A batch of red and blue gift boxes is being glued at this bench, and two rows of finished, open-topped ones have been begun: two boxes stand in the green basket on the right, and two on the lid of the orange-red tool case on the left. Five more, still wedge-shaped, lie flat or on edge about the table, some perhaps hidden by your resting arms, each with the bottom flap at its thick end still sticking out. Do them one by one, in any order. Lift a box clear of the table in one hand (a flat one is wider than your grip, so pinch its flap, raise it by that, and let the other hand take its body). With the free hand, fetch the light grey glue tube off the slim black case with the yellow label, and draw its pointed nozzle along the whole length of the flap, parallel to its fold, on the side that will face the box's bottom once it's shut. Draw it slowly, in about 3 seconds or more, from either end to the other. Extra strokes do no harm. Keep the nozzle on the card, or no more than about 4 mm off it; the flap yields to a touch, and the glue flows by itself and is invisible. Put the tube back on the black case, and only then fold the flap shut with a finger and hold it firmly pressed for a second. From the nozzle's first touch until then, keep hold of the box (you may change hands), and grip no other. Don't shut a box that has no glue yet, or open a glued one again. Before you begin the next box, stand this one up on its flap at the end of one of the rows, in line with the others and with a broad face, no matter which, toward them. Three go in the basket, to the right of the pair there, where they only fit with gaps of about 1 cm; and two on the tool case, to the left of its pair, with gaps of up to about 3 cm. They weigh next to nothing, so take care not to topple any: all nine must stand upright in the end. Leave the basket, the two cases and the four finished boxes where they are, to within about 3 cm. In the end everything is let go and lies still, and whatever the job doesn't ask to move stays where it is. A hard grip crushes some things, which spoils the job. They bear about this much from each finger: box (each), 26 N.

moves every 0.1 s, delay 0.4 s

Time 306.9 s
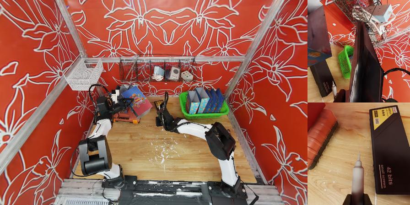C548 R508696396472567569596516523015 L465651398576509564538413468030

R519513531494503489500
R520519526495503489500
R520523518495503490500
R516524511495502491500
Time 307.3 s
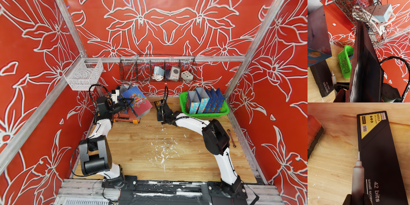C548 R511697405478570568597511519015 L465651398576509564538413468030

R511523505496500493500
R507519501498500495500
R505515499499499497500
R505515499
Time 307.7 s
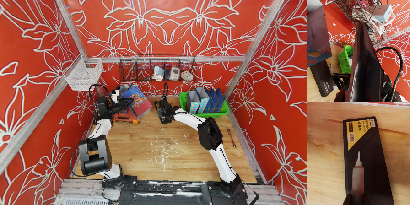C548 R515701414486573567599505515015 L465651398576509564538413468030

R505516500
R504518499
R504518500
R504518499
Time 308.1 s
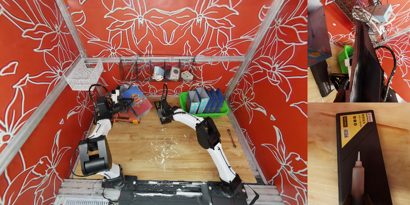C548 R516705415489575566599502514015 L465651398576509564538413468030

R504516499
R504514499
R504512499
R504511499
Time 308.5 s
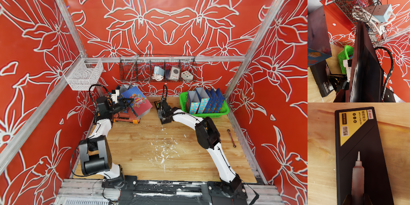C548 R516707415489575566599502514015 L465651398576509564538413468030

R504511499
R504511499
R504509499
R503506500
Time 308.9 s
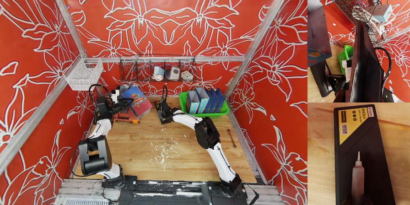C548 R516708415489575566599502514015 L465651398576509564538413468030

R502502501
hold
hold
hold
